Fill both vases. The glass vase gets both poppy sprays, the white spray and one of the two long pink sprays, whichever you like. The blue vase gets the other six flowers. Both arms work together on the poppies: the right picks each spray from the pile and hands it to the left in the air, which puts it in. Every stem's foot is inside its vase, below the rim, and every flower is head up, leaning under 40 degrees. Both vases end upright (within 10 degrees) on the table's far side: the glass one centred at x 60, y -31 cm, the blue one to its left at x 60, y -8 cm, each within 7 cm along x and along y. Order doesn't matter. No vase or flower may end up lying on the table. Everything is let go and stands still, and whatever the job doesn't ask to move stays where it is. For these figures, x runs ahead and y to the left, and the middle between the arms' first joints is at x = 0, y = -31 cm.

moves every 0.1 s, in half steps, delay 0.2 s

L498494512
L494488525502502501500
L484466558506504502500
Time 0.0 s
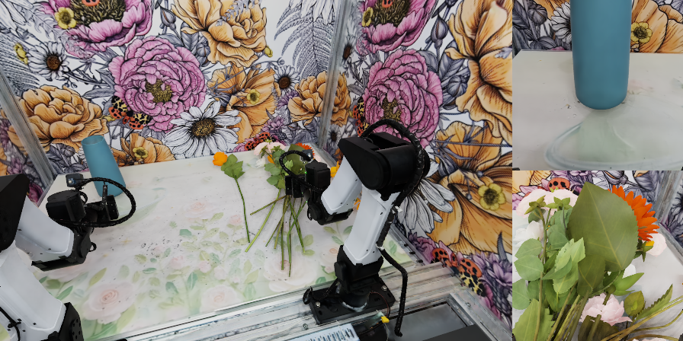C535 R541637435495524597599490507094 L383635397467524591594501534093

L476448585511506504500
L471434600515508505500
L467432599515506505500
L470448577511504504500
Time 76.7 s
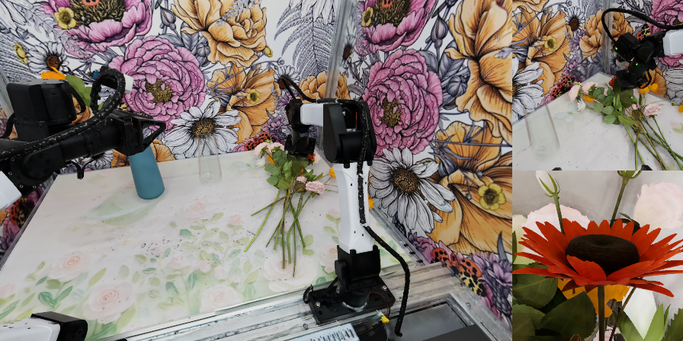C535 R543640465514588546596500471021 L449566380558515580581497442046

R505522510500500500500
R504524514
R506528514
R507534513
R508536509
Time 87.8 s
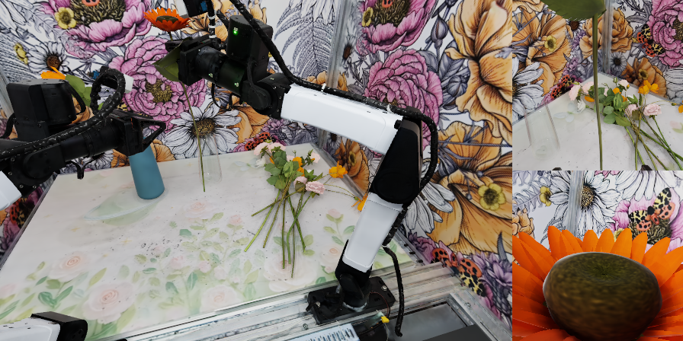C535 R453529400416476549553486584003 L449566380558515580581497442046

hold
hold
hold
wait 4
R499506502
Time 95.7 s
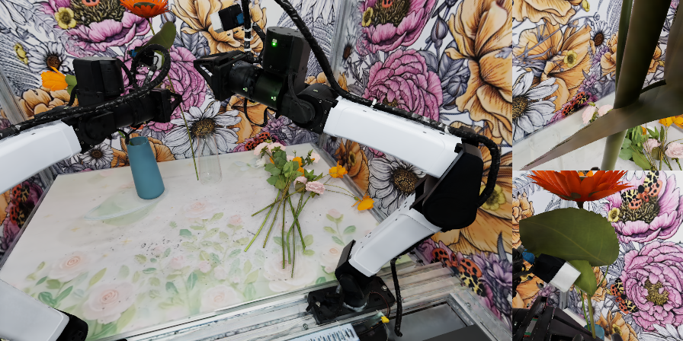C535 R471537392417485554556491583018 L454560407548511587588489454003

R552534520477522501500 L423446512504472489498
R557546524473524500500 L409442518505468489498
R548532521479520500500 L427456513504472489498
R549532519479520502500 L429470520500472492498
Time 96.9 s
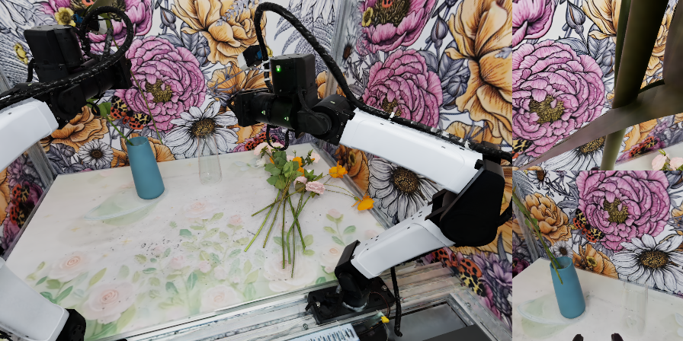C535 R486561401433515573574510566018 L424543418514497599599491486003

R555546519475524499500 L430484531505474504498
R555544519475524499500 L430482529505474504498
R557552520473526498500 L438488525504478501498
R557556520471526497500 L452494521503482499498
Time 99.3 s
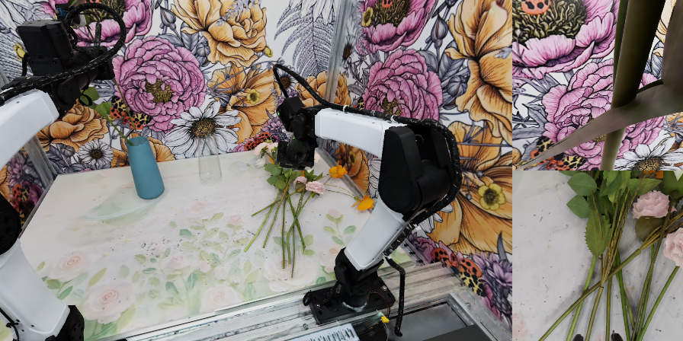C535 R527622420493586551599512492018 L406541427494493600600496506003

R535534521478522497500
R535532523480522496500
R524516516486516498500
R519510512488512498500
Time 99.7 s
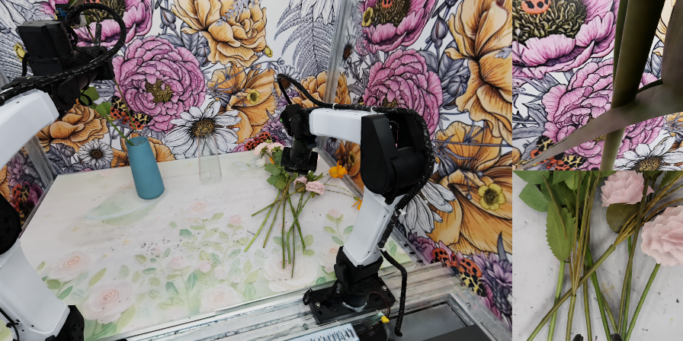C535 R534632423502592539598507480018 L406541427494493600600496506003

R517504514492512500500
R518506516492512498500
R517508512492510498500
R515506511492510498500
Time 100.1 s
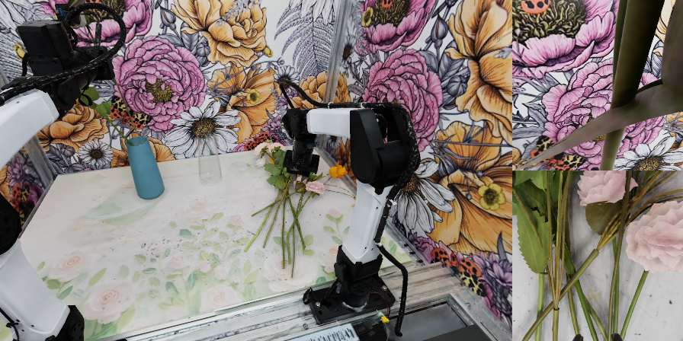C535 R537637425505595532596503474018 L406541427494493600600496506003

R514498510496508499500
R511496512496508499500
R511496512496508499500
R510498516496508499500
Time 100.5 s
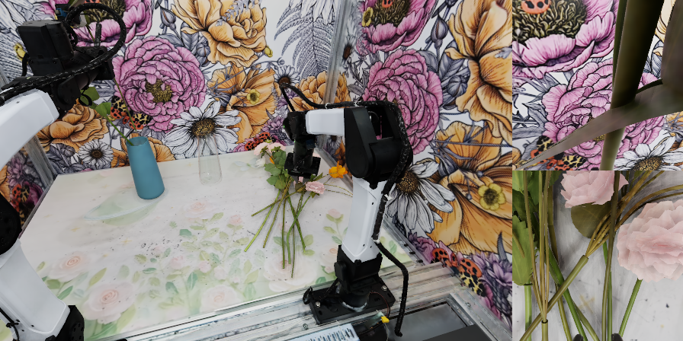C535 R539640426508596528596501471018 L406541427494493600600496506003

R510498514498508499500
R510494509
R506488506
R505486506
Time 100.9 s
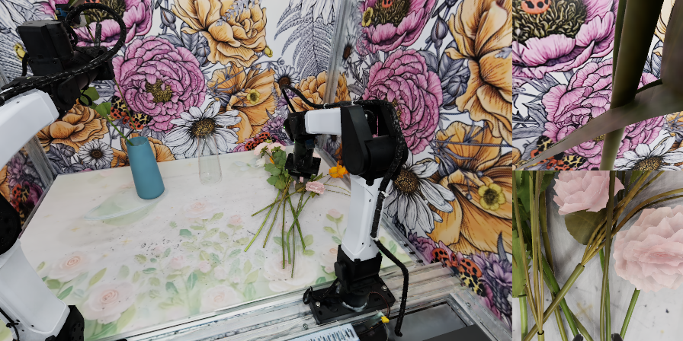C535 R540642427509596526595500469018 L406541427494493600600496506003

R505486506
R505486506
R505488506
R503492503
hold
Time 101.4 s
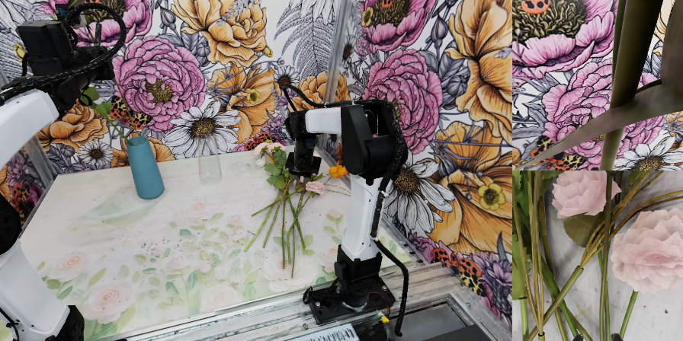C535 R540641428509596526595500467018 L406541427494493600600496506003

hold
hold
hold
hold
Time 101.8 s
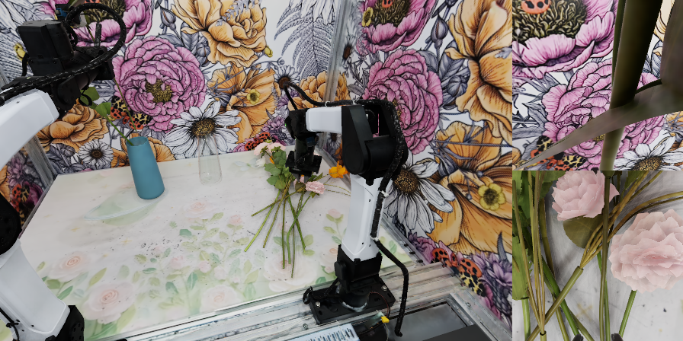C535 R540640428509596526594500467018 L406541427494493600600496506003

hold
R503506509503500497500 L496500499
R505512518506500494500 L494500500502502501498
R507528525507498490500 L487506500
R508540530510498488500 L481512500504500501498
R509552526507498490500 L478530504
R511562518505498491500 L479542506
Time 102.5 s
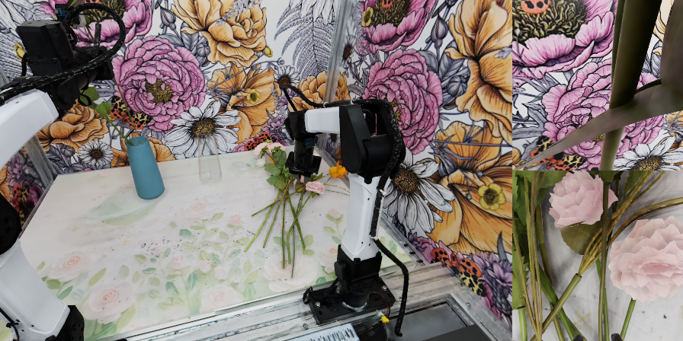C535 R541642430511596527594499466018 L405541428494493600600496506003

R511562512502496492500 L487548509
R512558510502496494500 L491546510506500502498
R512548508 L495548515504500501498
R513542506499498496500 L495552522500500500498
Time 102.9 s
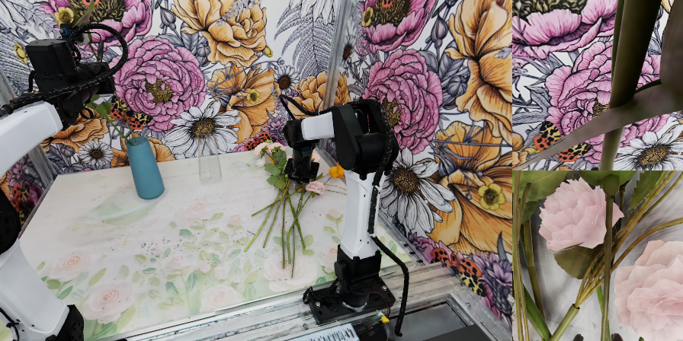C535 R542650433514595528594496466018 L403552430493496600600496506003

R510534501 L495562530496500501498
R509530497 L494578540489502501498
R508522494 L494568534489502501498
R509518492 L496570532487502500498
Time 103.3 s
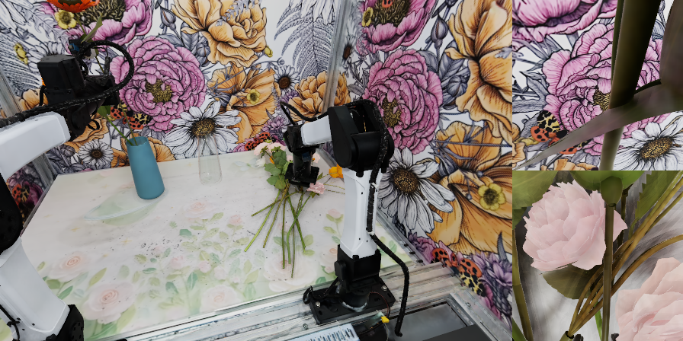C535 R543655434514595528594496466018 L403560433493499600600496506003

R507514492497498495500 L497572530485500500498
R507514490497498495500 L496560526487500500498
R507514490495498494500 L496576528484500499498
R507514490497498497500 L497584530479500500498
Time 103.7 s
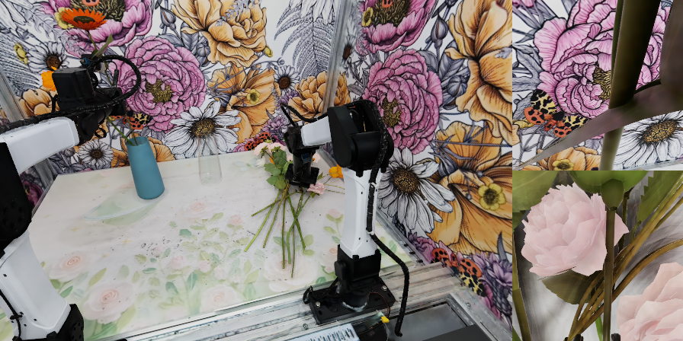C535 R543655435514595528594496466018 L402571438494506600600495506003

R505514491 L497570522483500501498
R504510493 L499580523479502500498
R503502499 L500576521477502499498
L501562517481502500498
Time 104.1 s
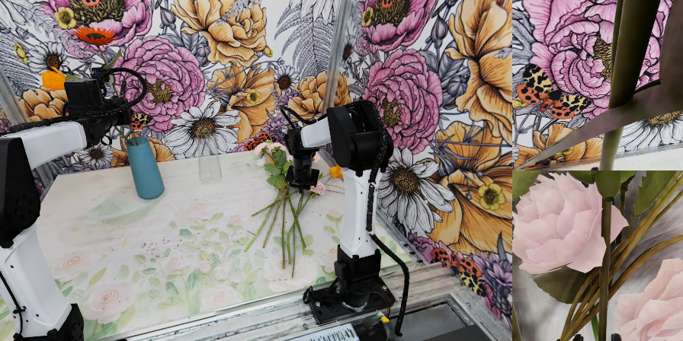C535 R543657434515595527594495466018 L402581442494515599600495507003

L502558515481502500498
L502546513485502500498
L503536511487502500498
L503528511491502501498
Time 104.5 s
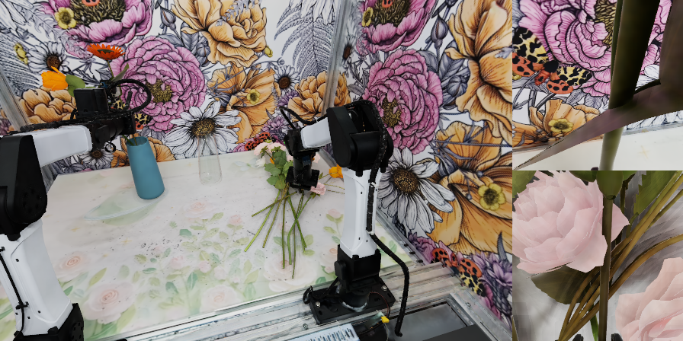C535 R544657434515595527594494467018 L402592444494525597600495507003

L503526509491502501498
L503522509493502502498
L501520509493502502498
L501520511493502502498
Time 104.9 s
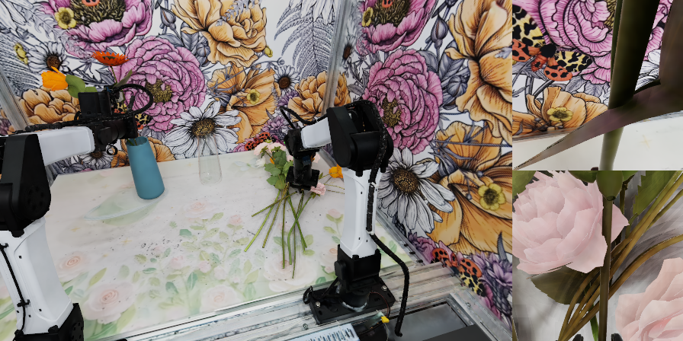C535 R544657434515595527594494467018 L402597444494530595600495508003

L501518509494502500498
L501516511
L503516509
L503510509
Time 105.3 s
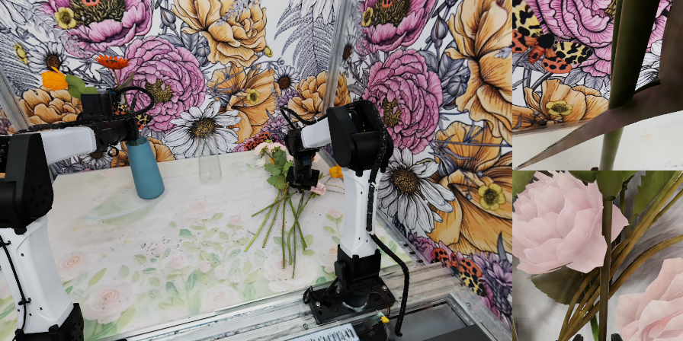C535 R544657434515595527594494467018 L402600445494533594600495508003

L502506507
L502502507
L502500507
L502500507
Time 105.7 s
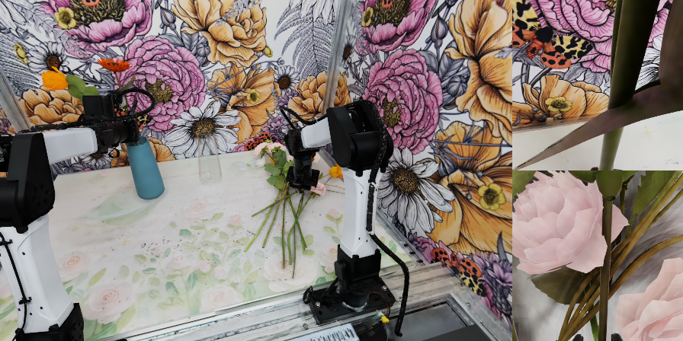C535 R544657434515595527594494467018 L402601445494534594600495508003

L502500507
L503500505
L501496504
L501494503
L499494502
hold
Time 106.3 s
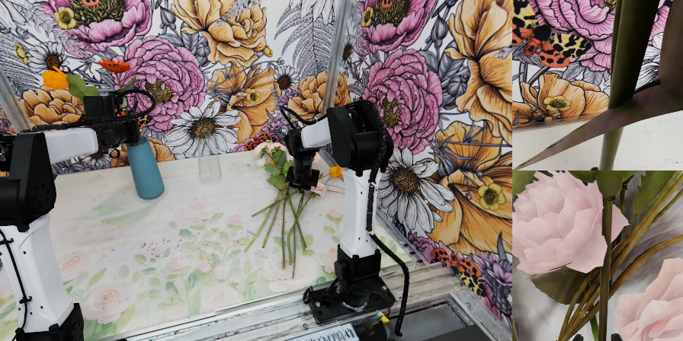C535 R544657434515595527594494467018 L402602446495535594600495507003

hold
hold
R500500500500498500482
R500500500500498500482
R498500499500500500495
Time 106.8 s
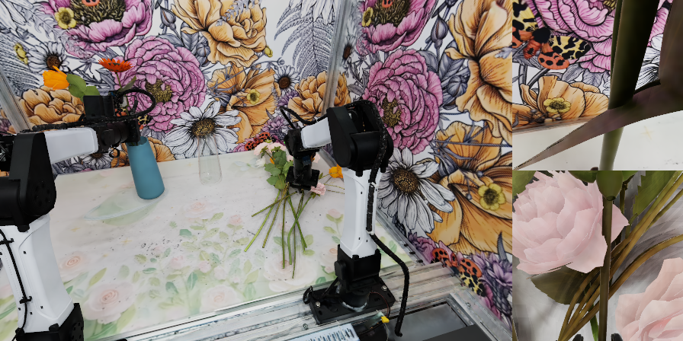C535 R544657434515595527594494467012 L402602446495535594600495507003

hold
hold
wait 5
R502492501503500499498 L500500500497500501522
R504484501506500495498 L500500500497500501522
